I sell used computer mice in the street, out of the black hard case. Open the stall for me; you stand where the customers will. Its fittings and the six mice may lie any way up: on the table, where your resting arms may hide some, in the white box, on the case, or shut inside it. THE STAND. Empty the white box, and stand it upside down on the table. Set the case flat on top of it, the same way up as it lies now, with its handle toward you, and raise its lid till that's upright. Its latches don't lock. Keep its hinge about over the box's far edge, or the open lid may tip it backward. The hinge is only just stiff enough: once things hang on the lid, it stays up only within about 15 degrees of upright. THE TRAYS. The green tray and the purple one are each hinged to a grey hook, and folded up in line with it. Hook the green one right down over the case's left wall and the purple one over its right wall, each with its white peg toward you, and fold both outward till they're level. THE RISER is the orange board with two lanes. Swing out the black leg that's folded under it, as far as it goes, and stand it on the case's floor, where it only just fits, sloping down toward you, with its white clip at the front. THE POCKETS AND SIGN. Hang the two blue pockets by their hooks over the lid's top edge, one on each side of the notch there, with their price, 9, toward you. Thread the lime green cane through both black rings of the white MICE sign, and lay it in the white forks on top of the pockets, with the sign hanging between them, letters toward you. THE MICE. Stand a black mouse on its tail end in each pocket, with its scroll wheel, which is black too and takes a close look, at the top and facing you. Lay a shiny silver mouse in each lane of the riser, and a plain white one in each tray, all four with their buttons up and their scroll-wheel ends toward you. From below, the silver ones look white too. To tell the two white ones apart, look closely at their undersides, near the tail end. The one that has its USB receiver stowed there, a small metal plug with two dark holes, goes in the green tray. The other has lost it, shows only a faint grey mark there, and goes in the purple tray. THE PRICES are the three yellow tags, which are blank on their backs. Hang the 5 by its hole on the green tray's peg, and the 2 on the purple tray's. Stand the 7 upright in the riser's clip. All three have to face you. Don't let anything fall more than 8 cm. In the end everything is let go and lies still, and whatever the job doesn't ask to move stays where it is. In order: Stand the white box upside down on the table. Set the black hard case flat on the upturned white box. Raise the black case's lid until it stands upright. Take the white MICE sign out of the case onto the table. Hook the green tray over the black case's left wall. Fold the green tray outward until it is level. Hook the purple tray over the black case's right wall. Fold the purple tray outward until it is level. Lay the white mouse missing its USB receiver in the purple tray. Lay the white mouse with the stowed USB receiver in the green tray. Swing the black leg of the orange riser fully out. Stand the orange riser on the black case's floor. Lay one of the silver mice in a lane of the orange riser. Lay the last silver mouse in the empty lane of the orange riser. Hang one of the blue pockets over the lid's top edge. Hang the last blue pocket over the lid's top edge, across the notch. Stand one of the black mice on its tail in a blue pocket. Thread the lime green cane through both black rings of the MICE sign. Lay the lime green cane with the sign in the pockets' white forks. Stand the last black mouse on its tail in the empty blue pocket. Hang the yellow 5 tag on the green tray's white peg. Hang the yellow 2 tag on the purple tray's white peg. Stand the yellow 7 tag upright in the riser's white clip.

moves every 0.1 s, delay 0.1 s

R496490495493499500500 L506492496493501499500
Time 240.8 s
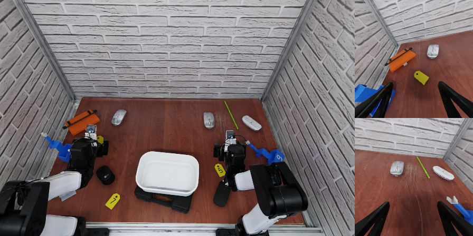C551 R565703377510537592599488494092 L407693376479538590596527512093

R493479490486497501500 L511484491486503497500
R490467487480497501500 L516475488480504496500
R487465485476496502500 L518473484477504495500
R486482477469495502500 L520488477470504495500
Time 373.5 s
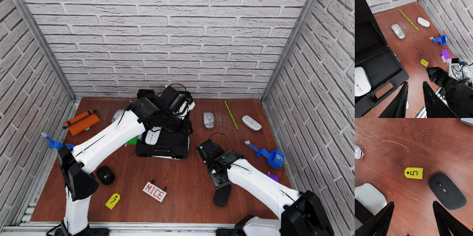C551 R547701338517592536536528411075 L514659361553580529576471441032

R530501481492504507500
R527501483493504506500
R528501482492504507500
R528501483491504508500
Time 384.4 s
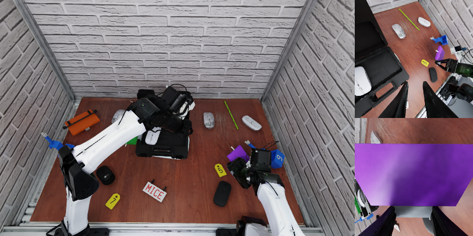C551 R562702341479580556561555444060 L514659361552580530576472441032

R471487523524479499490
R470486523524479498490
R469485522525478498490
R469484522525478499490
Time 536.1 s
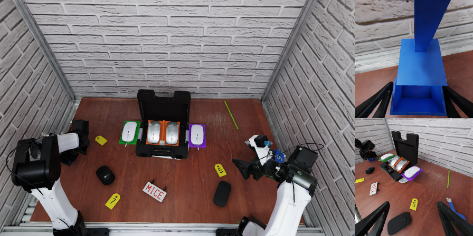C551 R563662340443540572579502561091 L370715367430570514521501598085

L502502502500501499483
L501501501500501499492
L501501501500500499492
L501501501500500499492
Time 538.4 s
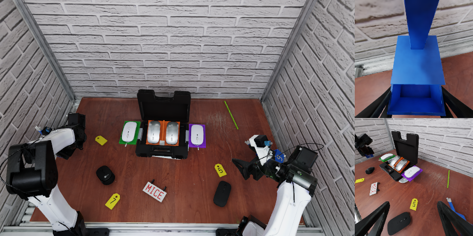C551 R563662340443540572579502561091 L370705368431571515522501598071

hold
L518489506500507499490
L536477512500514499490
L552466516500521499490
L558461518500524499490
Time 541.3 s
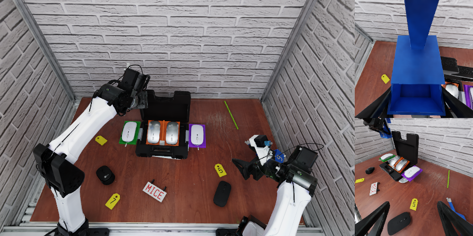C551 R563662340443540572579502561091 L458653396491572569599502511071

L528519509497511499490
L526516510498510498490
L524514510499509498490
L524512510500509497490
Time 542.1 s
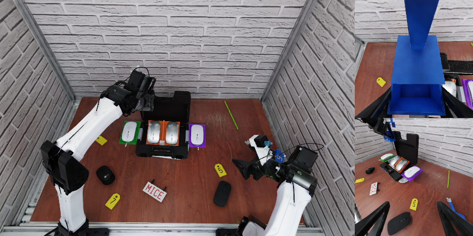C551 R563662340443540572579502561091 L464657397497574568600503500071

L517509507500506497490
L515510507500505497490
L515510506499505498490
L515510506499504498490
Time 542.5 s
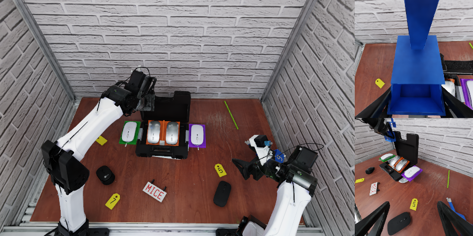C551 R563662340443540572579502561091 L465657398499573568600503498071

L512510505499504498490
L509506504500503498490
L504499502
hold
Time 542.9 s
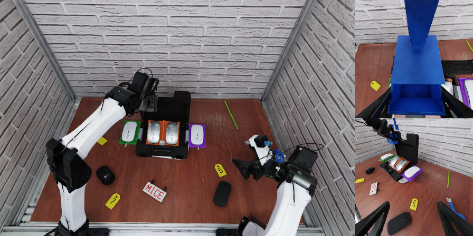C551 R563662340443540572579502561091 L469660399503574567600501495071

hold
L498501498
L497502498
L497501498
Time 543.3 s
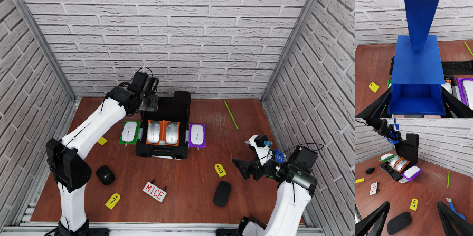C551 R563662340443540572579502561091 L469660400504573568600500494071

L498498499
L498496499
L498495500
L498495500
L498497504
L499498508501498500490
L499498507
L501498507
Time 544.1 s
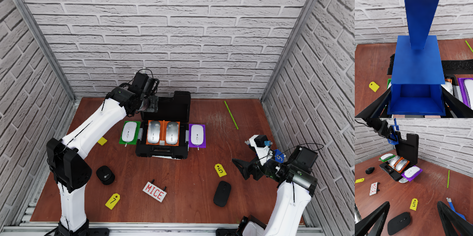C551 R563662340443540572579502561091 L469660399504574568600500494071

L500504505
L499506505
L499511504
L500514504
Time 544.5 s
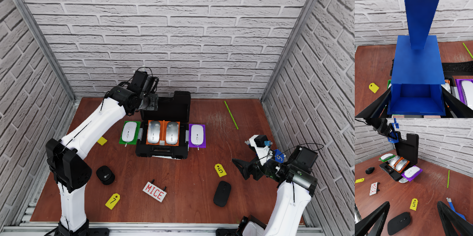C551 R563662340443540572579502561091 L469658400504573569600500494071

L499516504
L499519504
L499518503
L499515503
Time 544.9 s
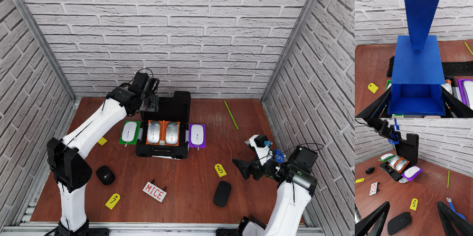C551 R563662340443540572579502561091 L469661400504573568600500494071

L499513504502499501490
L499513503
L499508502
L499497502503499499490
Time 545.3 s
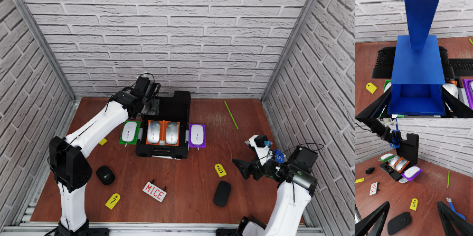C551 R563662340443540572579502561092 L469667400503574567600502494071

L499493502504499499490
L499493502503499499490
L499493501
L498493501
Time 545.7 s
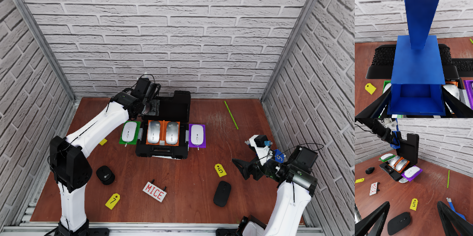C551 R563662340443540572579502561092 L469668401503574567600501495071

L498493501
L498493500
L499494500
L499498499
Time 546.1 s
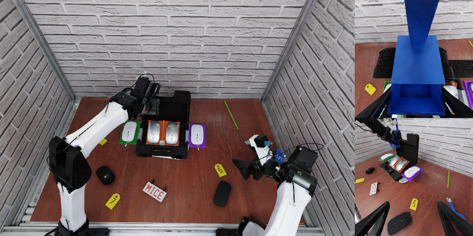C551 R563662340443540572579502561092 L469666401503573569600501495071

L499502499
L500504499
L500503499
L500502499
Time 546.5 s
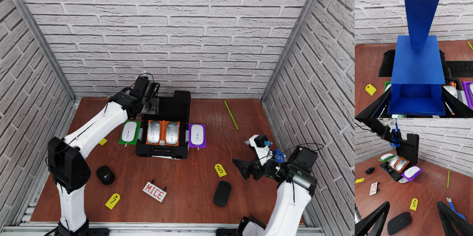C551 R563662340443540572579502561092 L469665401503572569600501495071

L500502499
L500502499
L500502499
L500502499
L500502499
L500500499
L500498500
R509510508496498496460 L500498500500500500514
R518519516492496491460 L500498500500500500505
R518518516492496490460 L500498500
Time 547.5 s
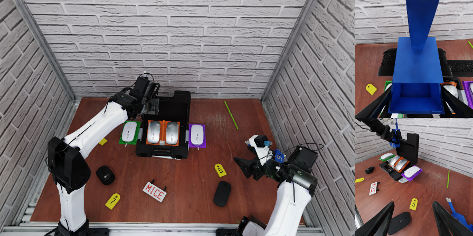C551 R564663341443542571579502562063 L469665401503572569600501495076

R521519518491495486482 L500497500500500500495
R522518517492493483490 L500497500
R519512515494494485500 L501497501
R521518516491494485500 L501497501500500500512
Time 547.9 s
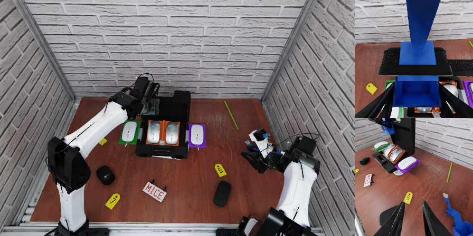C551 R571670348444554563576502565035 L469665401502573569600501495075

R522522515490493483500 L501499501500500500512
R519516514492494486500 L500502501500500500508
R522519515490494485500 L500498495
R523521515489493484500 L500492488
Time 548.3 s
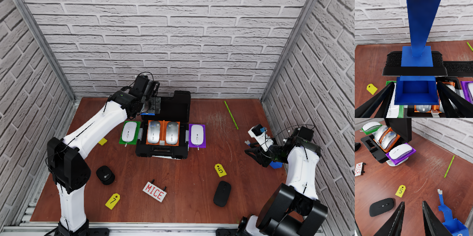C551 R577677353448566554572500569035 L469664401503572569600501495087

R519516514491494486500 L499492488
R520519513490494487500 L493484478501502500500
R521519512489494486500 L489477469503504498500
R521517514490494487500 L487477466503504498500
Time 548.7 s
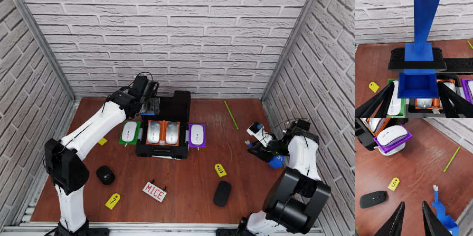C551 R583683359454577544568498574035 L467662398502573569600502495087

R521519513490494487500 L482482468506508497500
R519518510489494487500 L478492470507511497500
R520518512488494487500 L475503470507515498500
R515513508491495490500 L484498484507512497500
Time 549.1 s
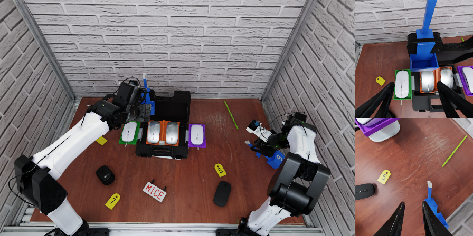C551 R589689364461585535563497577035 L460658385507570571599501489087

R515514506490495490500 L486493487509513496500
R516515506490495490500 L487494484510515495500
R519517511489494488500 L478500475510517496500
R515515507490495491500 L486496482509514496500
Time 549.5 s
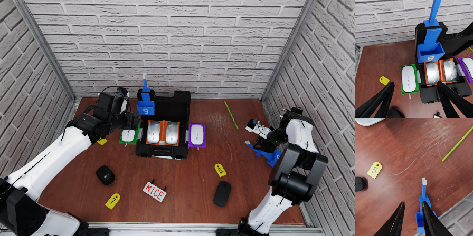C551 R594694369468591527560497580035 L451659378515566573598499480087

R515515505489495491500 L489491483510515496505
R516515506489495490500 L489494482510517496505
R519517510488494489500 L480502474509518497500
R513515505490495491500 L487500480508515497500
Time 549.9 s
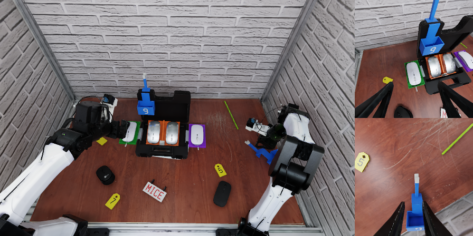C551 R599698373476595519556498583035 L442658370524560576596498471091

R508509498492496494500 L492497479509517497500
R503503493494498497500 L491499477509518497500
R501500494495498498500 L483504470509518497500
R500499496496498499500 L490501476508516497500
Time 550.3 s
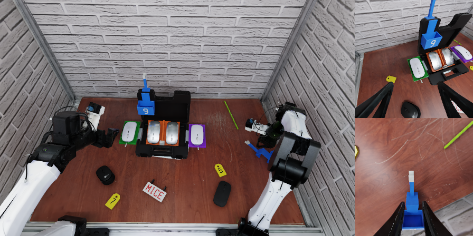C551 R602701375481597514554499584035 L434658363532554578593499463091

R500500496497498499500 L495501474507518497500
R499501497497499500500 L494506472506519498500
R499502497 L488511466505519497500
R499502498 L494510470504517497500
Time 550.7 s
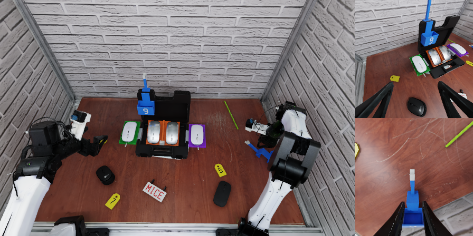C551 R602701374481598511553500585035 L425657356539548579590501456091

L502509472503518497500
L506510474503517497500
L504511475502515497500
L504510477502513496500
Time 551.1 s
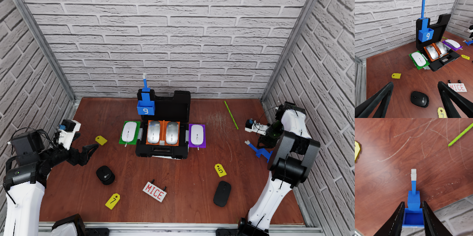C551 R602701374481598510553502585035 L420658349545545577586502448091

L506508481502512496500
L507507483502511496500
L507507485501510496500
L506506487501509495500
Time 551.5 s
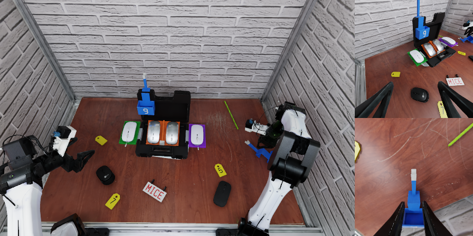C551 R602701374481598510553502585035 L418660345549544575583504444091

L505506488501508495500
L504504488502508495500
L505502490502507495500
L507500493502507495500
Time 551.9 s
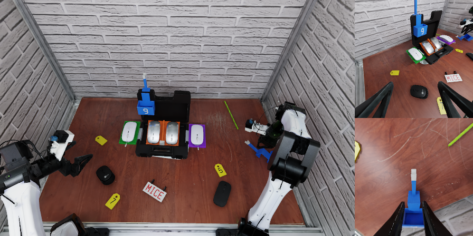C551 R602701374481598510553502585035 L417662342551544574581503442091

L509498495502506495500
L508497497502505495500
L507496498502504495500
L507496498502504495500
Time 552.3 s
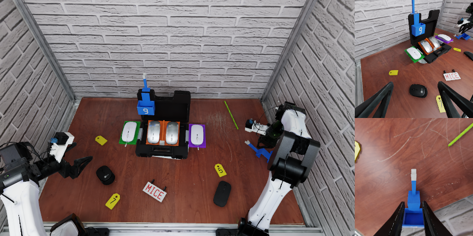C551 R602701374481598510553502585035 L417662341553544572580503440091

L506496498501503496500
L504498499501502497500
L502499499
hold
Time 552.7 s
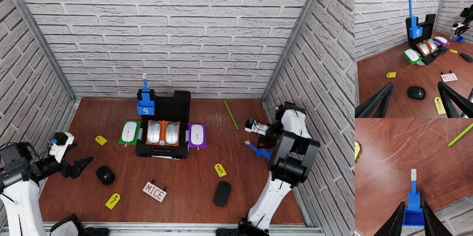C551 R602701374481598510553502585035 L419661340557541572578501437091

hold
hold
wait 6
R498512502
R496523503
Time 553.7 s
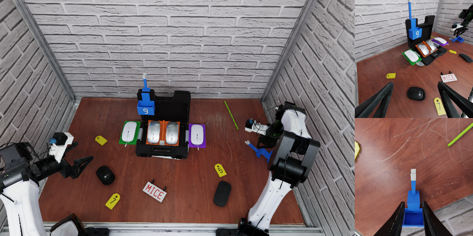C551 R602702374481598510553501585035 L419661340557540572578501437091

R494532504
R494535506
R496531507
R498528507
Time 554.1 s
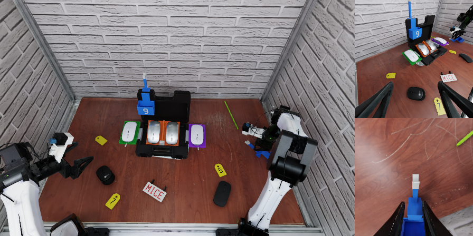C551 R600709374481598510552501585035 L419661340557540571578501437091

R499519505
R500512504
R499508502
R499508500
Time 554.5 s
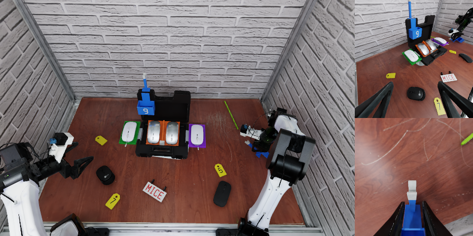C551 R600713376482598512553500585035 L419661340557540571578501437091

R498508499
R498508498
R498507498498500500466
R498505498498500500466
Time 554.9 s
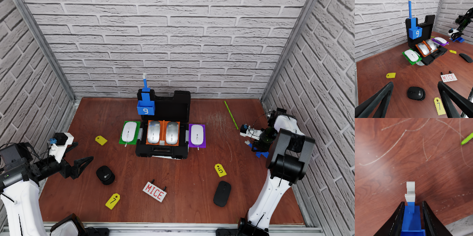C551 R600714376482598511553500585025 L419661340557540571578501437091

R499503499499500500486
R500502499499500500491
R500502499499500500491
R500502499499500500491
R500495499
R500487499
R500472499
